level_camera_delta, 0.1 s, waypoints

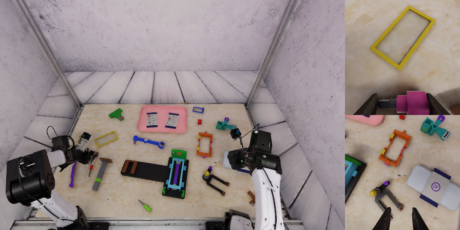R 257 697 380, -14 82 55, 97 -1 26, 26. L -442 865 497, 26 75 60, 92 -1 -39, 61. Camera 892, 0 75 66, 100 0 0

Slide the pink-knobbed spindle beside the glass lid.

R500501500500501500501 L498486511509503501459
